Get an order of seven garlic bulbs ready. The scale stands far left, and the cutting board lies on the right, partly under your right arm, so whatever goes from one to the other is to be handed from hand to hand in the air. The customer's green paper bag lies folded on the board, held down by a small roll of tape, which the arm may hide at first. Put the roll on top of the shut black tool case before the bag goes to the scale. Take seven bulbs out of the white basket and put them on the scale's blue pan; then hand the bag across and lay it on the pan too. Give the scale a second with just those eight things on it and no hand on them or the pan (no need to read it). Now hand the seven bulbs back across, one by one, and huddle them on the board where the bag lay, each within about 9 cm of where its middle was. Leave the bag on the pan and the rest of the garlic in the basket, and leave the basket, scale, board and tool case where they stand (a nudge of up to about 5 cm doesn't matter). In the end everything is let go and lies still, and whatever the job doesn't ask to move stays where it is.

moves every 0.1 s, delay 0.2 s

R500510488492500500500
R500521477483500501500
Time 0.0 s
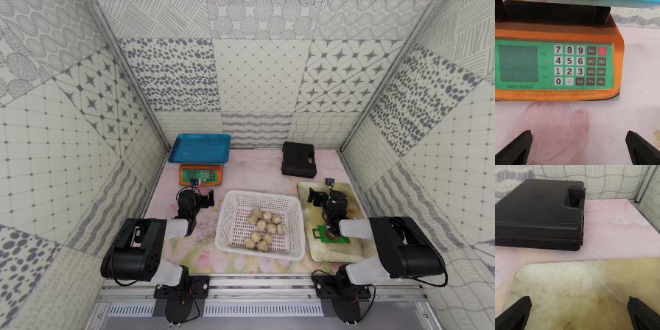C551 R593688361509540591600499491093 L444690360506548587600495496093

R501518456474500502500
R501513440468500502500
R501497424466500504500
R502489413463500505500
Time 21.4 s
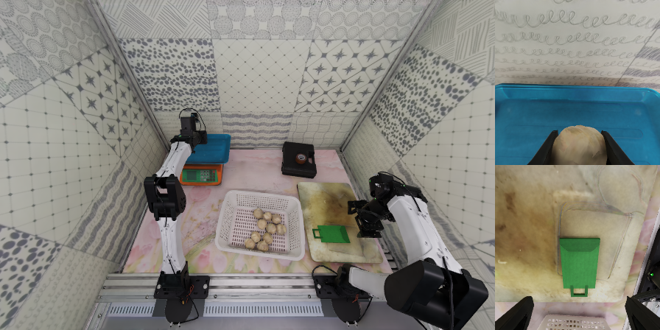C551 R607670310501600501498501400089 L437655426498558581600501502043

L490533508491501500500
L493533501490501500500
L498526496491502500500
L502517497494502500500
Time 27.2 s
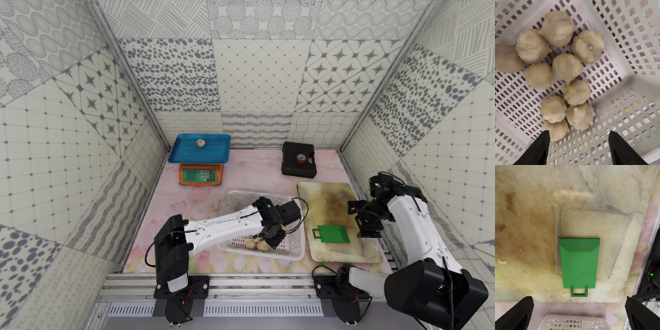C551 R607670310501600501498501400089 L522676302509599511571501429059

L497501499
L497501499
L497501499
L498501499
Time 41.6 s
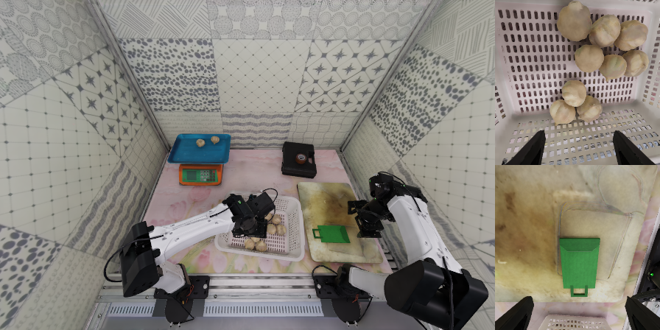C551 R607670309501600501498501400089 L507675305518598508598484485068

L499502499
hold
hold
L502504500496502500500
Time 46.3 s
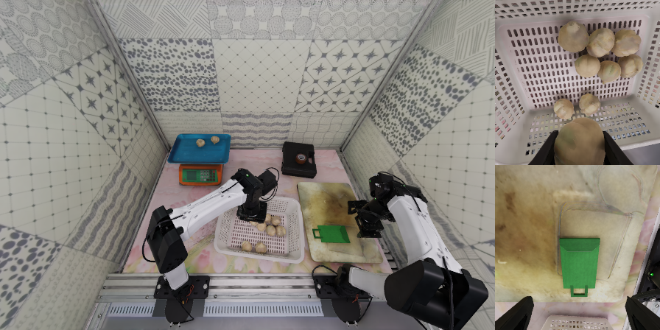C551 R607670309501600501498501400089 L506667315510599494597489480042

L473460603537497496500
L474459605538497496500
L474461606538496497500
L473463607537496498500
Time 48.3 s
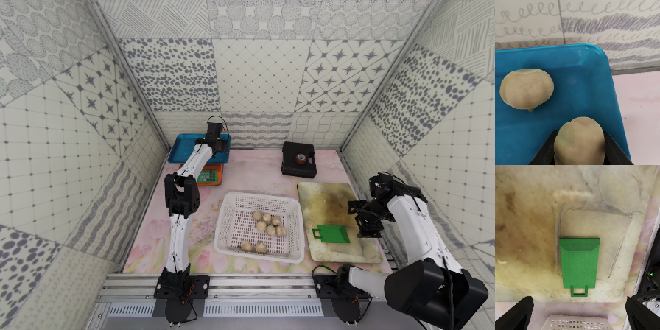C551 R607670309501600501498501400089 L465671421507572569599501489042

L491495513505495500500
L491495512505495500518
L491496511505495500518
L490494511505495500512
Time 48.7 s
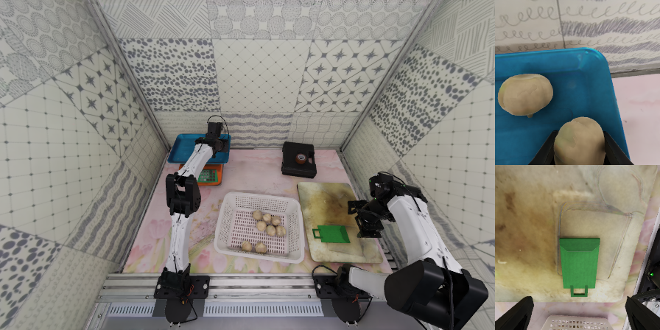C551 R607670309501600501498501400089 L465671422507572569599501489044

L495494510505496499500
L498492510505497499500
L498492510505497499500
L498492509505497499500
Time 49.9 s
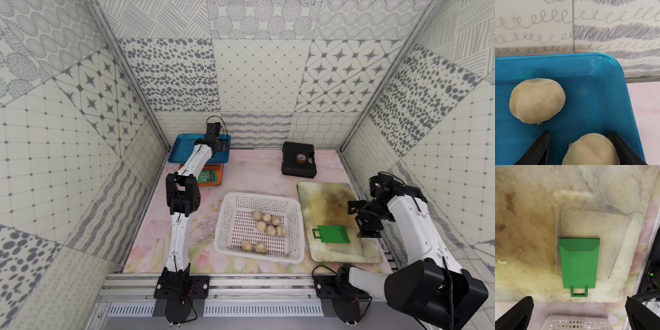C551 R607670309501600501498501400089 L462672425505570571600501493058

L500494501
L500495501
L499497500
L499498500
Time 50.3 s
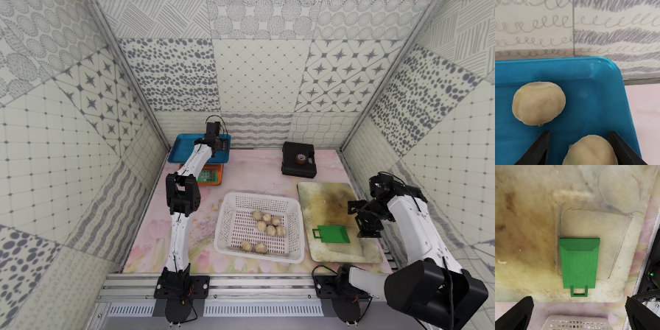C551 R607670309501600501498501400089 L462671425505569572600500493058

L499498499
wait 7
L499496494498500501500
L498493489496500501500
L498477481495500501500
L497460475495500500500
L502447464495499498500
L506442455495498497500
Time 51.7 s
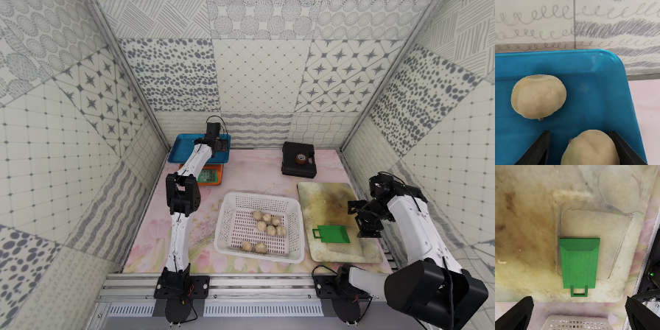C551 R607670309501600501498501400089 L462672423504572569600501493058

L513457435490498496500
L519479419483498496500
L521502405476498496500
L522511402474497496500
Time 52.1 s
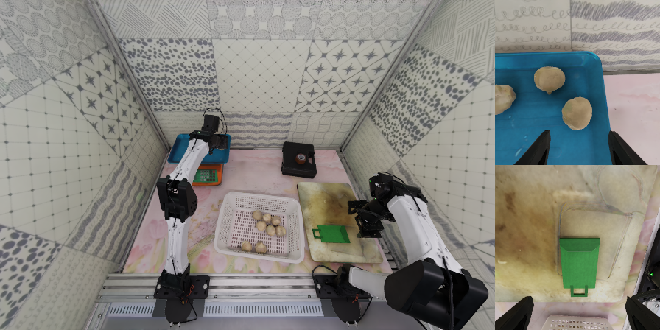C551 R607670309501600501498501400089 L465656411505574567600499494058

L520513400473497497500
L519509401473497497500
L519506401474496497500
L519506400474496496500
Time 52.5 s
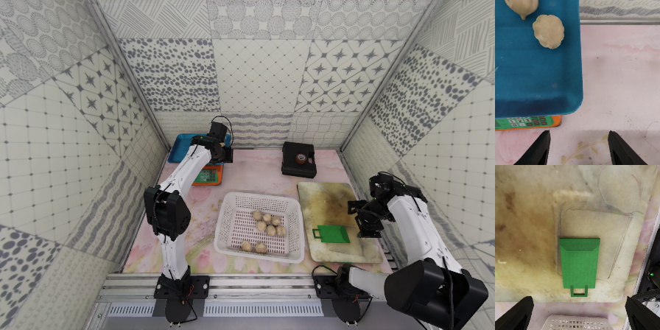C551 R607670309501600501498501400089 L473657383507587548600495495058

L520509399473496496500
L520509399473496496500
L520510400472496496500
L519511399472495496500
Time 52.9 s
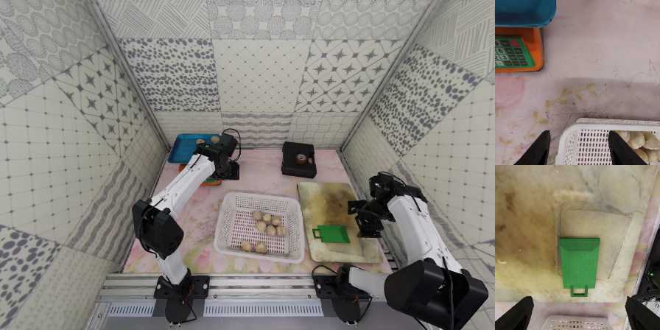C551 R607670309501600501498501400089 L482658355509595530600491497058

L519510401472495496500
L520510402472495496500
L521512411476497496500
L520515419478498496500
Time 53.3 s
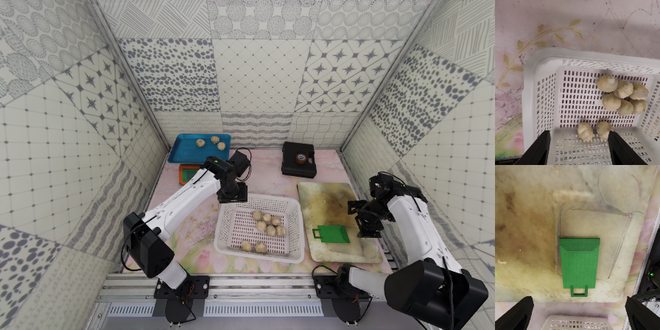C551 R607670309501600501497501400089 L491661328514599509599486499058

L514526438484500497500
L509535456489500498500
L500534471492500501500
L494527480493500503500
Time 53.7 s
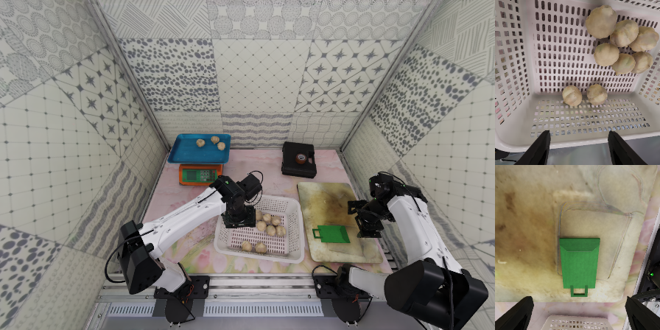C551 R607670309501600501497501400089 L498666307517598493599483499058

L495512487495500501500
L495505490496500501500
L495501490496500501500
L494500490495500501500
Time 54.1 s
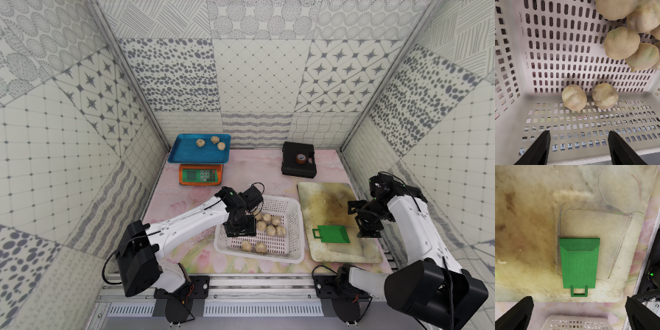C551 R607670309501600501497501400089 L498676301516598489599484498058

L493500489495500502500
L492500489495500502500
L492500490495500502500
L493500491496500502500
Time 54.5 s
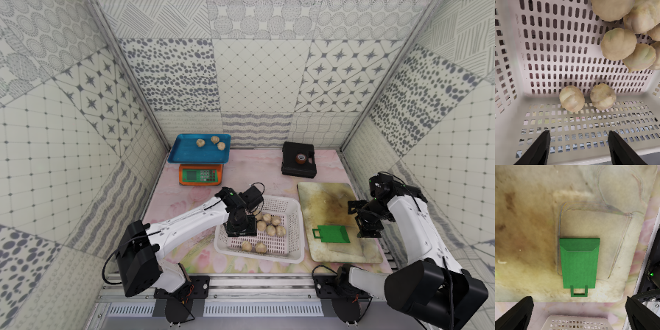C551 R607670309501600501497501400089 L499676301517598489599483498058

L495500495497500502500
L497500497
L498500499
hold
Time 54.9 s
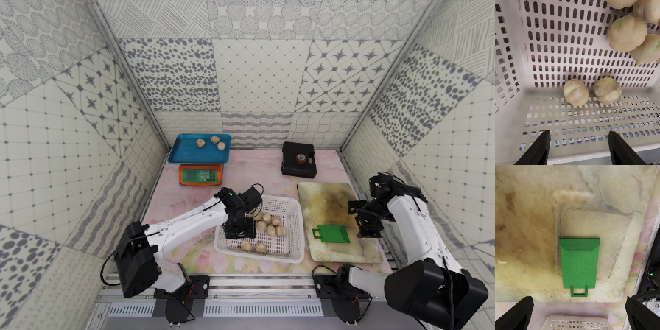C551 R607670309501600501497501400089 L497676299515598485599484499058

hold
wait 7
L503502500499507498500
L505505498497514495500
L509514500493519493500
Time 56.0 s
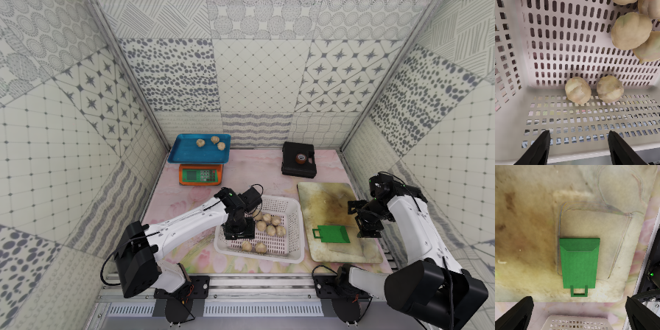C551 R607670309501600501497501400089 L497676298515598484599485499058

L512524502490522492500
L514538502491516494500
L516544500494510495500
L513544494497504497500
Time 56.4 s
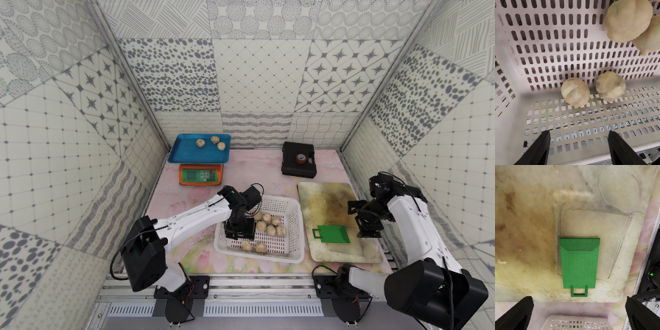C551 R607670309501600501497501400089 L498681299516596476597481486058

L511543491498501498500
L508534490499501499500
L506526490498501500500
L504516493
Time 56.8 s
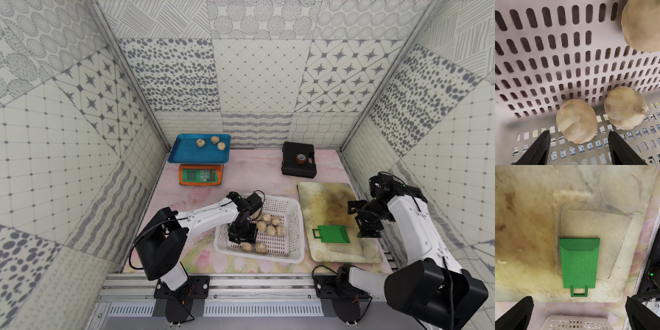C551 R607670309501600501497501400089 L500693296515594470596479482058

L501511495498501501500
L500509495
L500508495
L500508495498500501495
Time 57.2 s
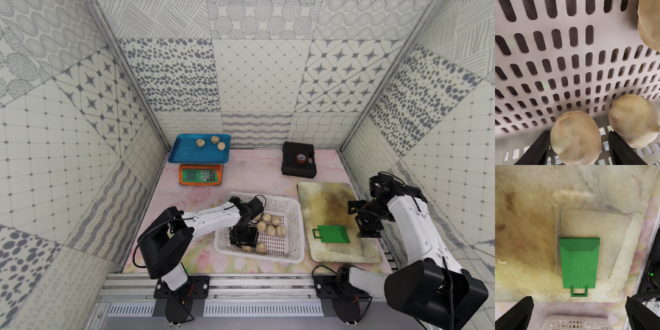C551 R607670309501600501497501400089 L500697295515594470596479482058

L500509495498500501495
L499508495498500501490
L500508495498500501490
L500507495498500501490
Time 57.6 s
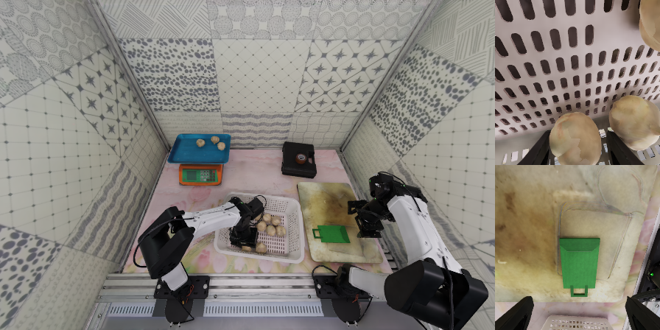C551 R607670309501600501497501400089 L501698295515594470596479481053

L500507496498500501490
L499506496498500501490
L499507496498500501495
L499506496498500501495
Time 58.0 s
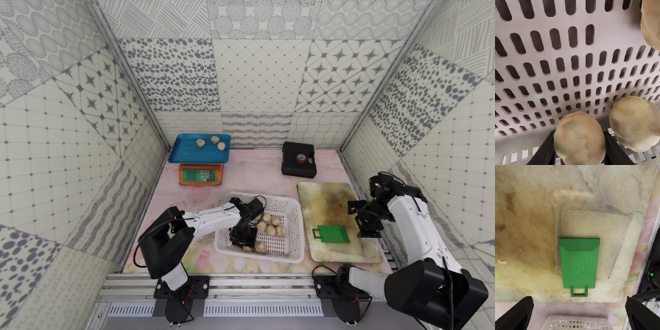C551 R607670309501600501497501400089 L501698295515594470596479482044

L499506496498500501495
L499506496498500501505
L499506496
L499506496
L499506496
L499506496
L495496494497500503500
L491486493497500504500
L488469490495500506500
L484452487494500508500
L486429490496501506500
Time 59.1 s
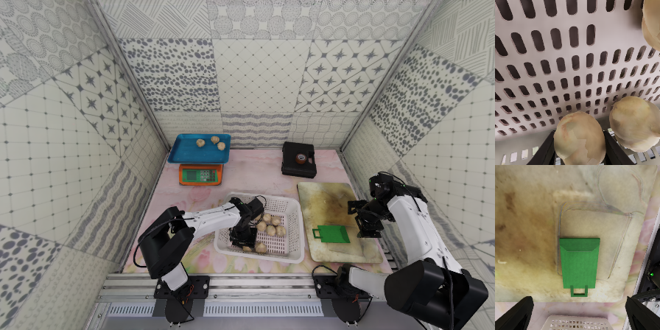C551 R607670309501600501497501400089 L500697294514594470596480482044

L487413494499502504500
L487414511506503500500
L483424525511504499500
L470446547518503501500
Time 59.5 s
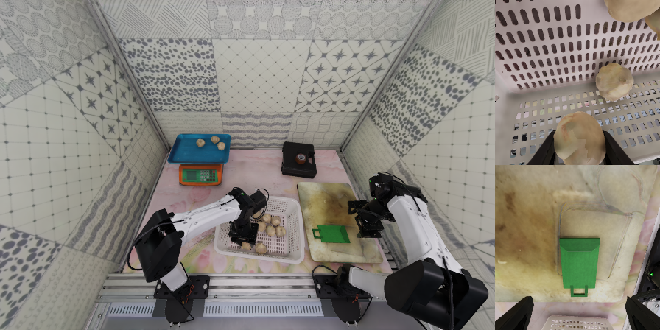C551 R607670309501600501497501400089 L500684294510594467597483482044

L461461567524502502500
L455471579528500503500
L454473585530500503500
L456473587532500502500
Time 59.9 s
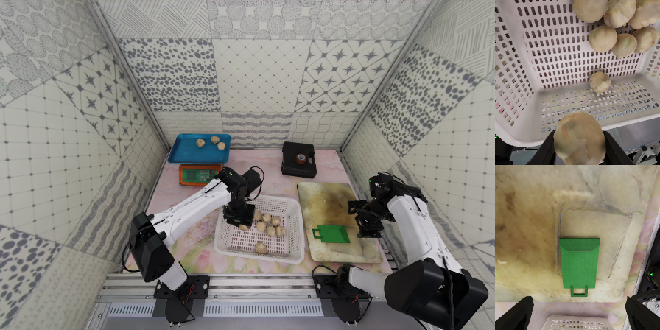C551 R607670309501600501497501400089 L497666306514597479596481481044

L459473591533499502500
L460474593533499502500
L461473596533498503500
L460473597533498503500
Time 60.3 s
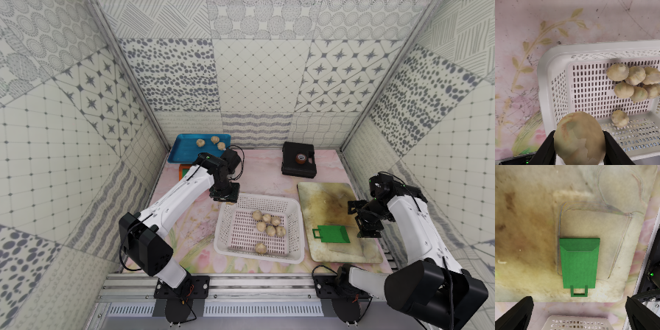C551 R607670309501600501497501400089 L482660334513599507598488484044

L459471598533497503500
L458471597533497503500
L458469598534497503500
L458469597534496504500
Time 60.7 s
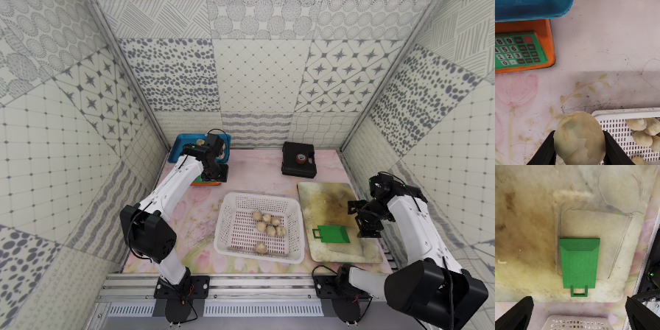C551 R607670309501600501497501400089 L470658360511594531599492488044

L457467598534496504500
L456467596533495504500
L455466594532495504500
L459471581527495504500
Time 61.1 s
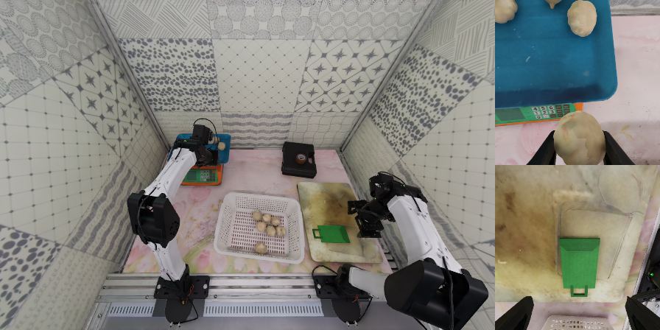C551 R607670309501600501497501400089 L457658386508585552600495492044

L464475570523496504500
L471491553515497504500
L475505541509498504500
L481512527504499503500
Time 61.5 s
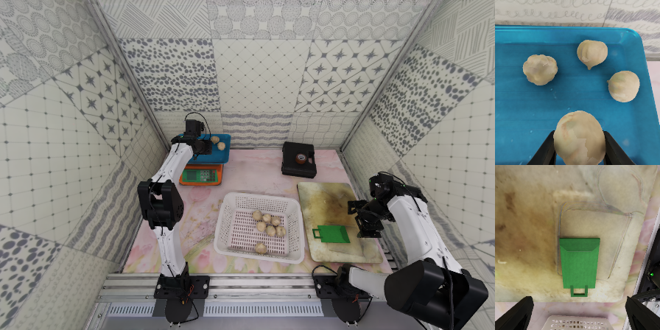C551 R607670309501600501497501400089 L446660407503576565600498498044

L486512519502499503500
L490501515503500502500
L491497513503500503500
L492498510503500503500
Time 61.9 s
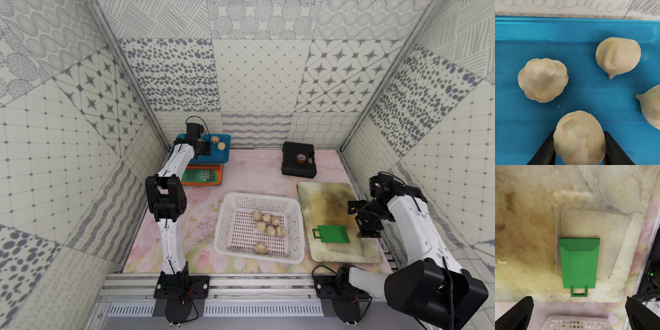C551 R607670309501600501497501400089 L442670413501578563600499500044

L491498508502500503500
L491499507502500502518
L491499507502500502518
L491497506502500503512
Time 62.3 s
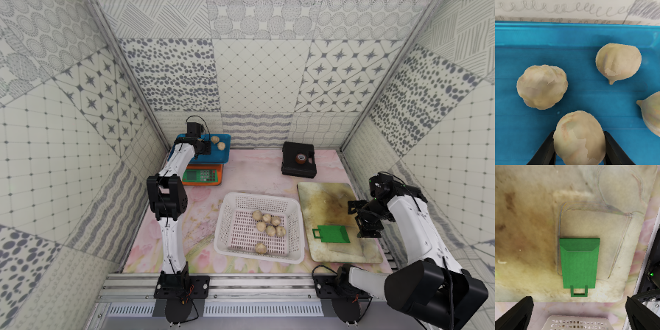C551 R607670309501600501497501400089 L442670415501577563600499500046

L491491506504500503500
L491488506504500502500
L492488506504499502500
L494489506504499502500
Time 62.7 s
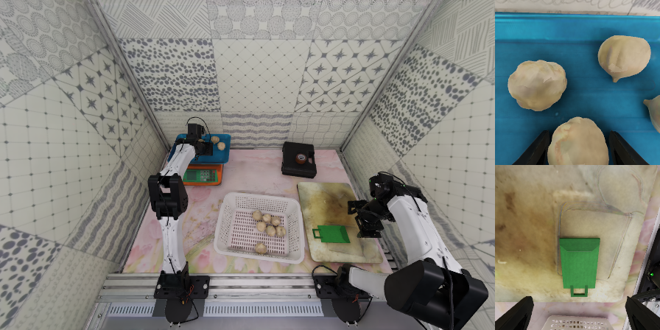C551 R607670309501600501497501400089 L442673415501578562600499499060

L497490505504500501500
L500494503
L500495502
L500496501
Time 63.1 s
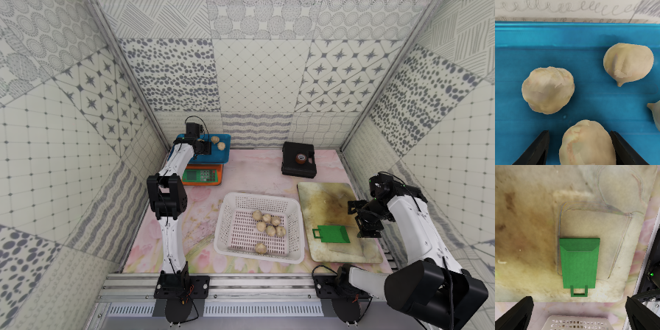C551 R607670309501600501497501400089 L440671416500577564600500499060

L500497500
hold
hold
hold
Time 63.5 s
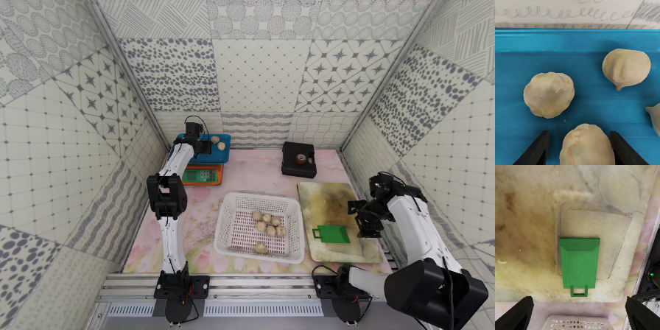C551 R607670309501600501497501400089 L440670417500576565600500499060

hold
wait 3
L500498499
L500497499
L500497500
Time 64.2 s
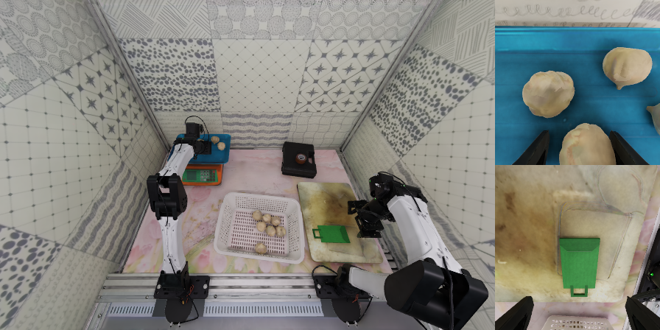C551 R607670309501600501497501400089 L440671416500576565600500499060

L500496500
L500496500
L500493494498500500500
L500491488496500500500
L500474482495499500500
L500456479496499500500
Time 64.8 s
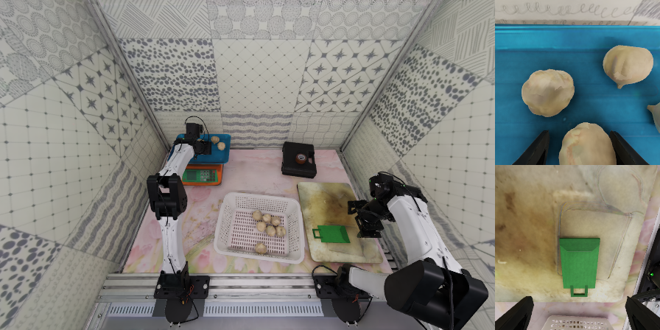C551 R607670309501600501497501400089 L440671416500577564600500499060

L506448474
L512450467499498499500
L524472449494498498500
L537494436489498497500
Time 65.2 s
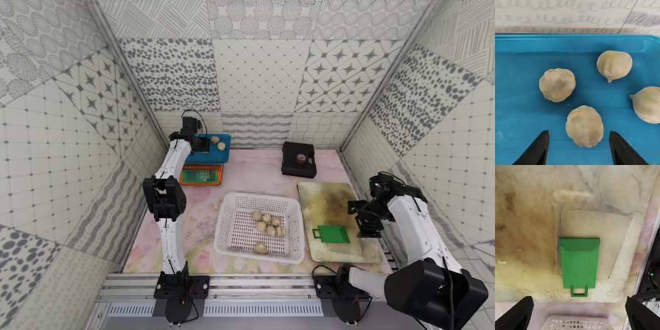C551 R607670309501600501497501400089 L440659411500578563600501499060

L546513424483499497500
L548519420482499497500
L545518419482498497500
L542515418482497497500
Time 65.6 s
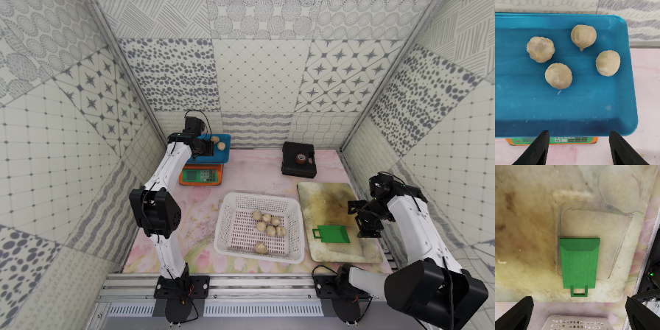C551 R607670309501600501497501400089 L450652395502581559600499498060

L541512420483497498500
L540513419482496498500
L540516418482496499500
L539517418481495499500
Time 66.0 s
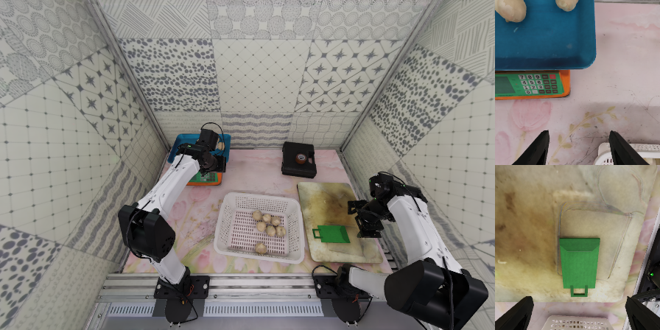C551 R607670309501600501497501400089 L468654366508589546600494495060

L538518418481495500500
L537517419482495500500
L537518419482495500500
L537518419482494501500
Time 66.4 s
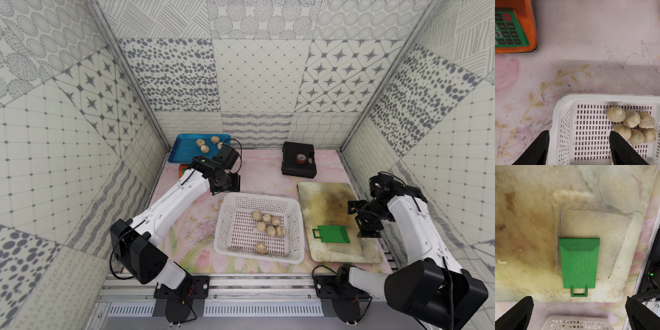C551 R607670309501600501497501400089 L484656342512594533599489493060

L538517421482495501500
L539517421482496501500
L538520427484498500500
L538522434486500500500
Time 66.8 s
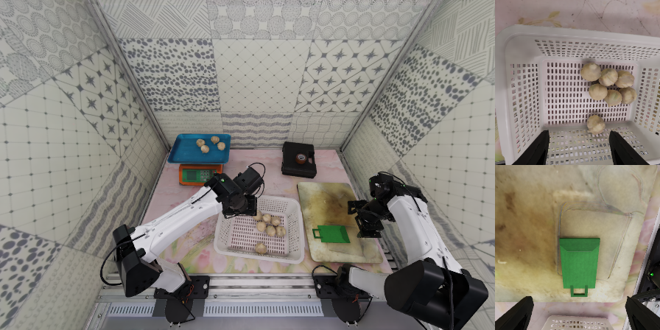C551 R607670309501600501497501400089 L500659317516597520599485492060

L528535452489501501500
L521546468493502502500
L506550482494501506500
L497542489495501509500
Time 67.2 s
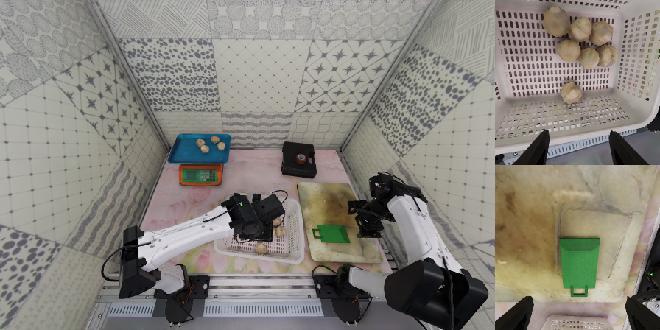C551 R607670309501600501497501400089 L512664297521597510597480487060

L497527494496500507500
L497517495497500506500
L497514495497500506500
L496513494497500506500
